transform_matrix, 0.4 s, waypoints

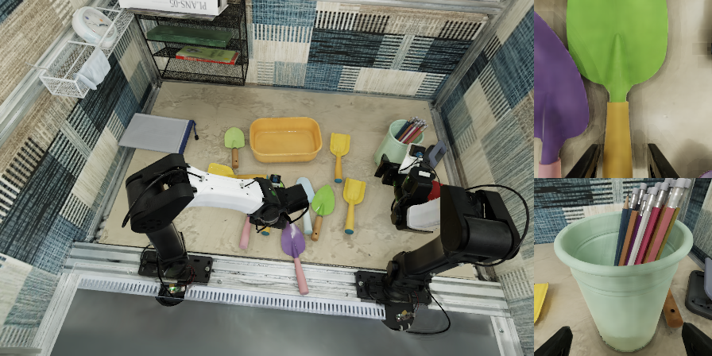R 368 -338 96, 96 -12 -25, -12 -99 0, 92. L 167 54 22, 30 -2 -95, -8 -100 -1, 41. Camera -182 46 845, 51 3 -86, 9 -100 2
right matrix: 0.246 -0.122 0.961 0.368 -0.035 -0.993 -0.117 -0.338 0.969 -0.004 -0.249 0.096; gripper: 0.092
left matrix: 0.951 -0.084 0.298 0.167 -0.082 -0.996 -0.017 0.054 0.299 -0.008 -0.954 0.022; gripper: 0.041

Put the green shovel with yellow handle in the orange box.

right matrix: 0.246 -0.122 0.962 0.368 -0.035 -0.993 -0.117 -0.338 0.969 -0.004 -0.248 0.096
left matrix: 0.950 -0.080 0.302 0.167 -0.080 -0.997 -0.013 0.058 0.302 -0.012 -0.953 0.018; gripper: 0.040
